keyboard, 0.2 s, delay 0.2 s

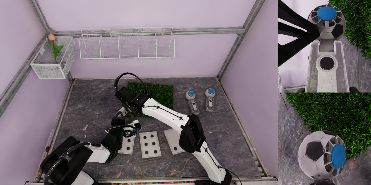R -61 746 521, -17 81 57, 59 54 -60, 18. L -110 764 461, 3 21 98, 4 98 -22, 46. Camera 878, -1 77 64, 100 1 0

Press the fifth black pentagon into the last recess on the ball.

R> f3 w4 x6 L> x46
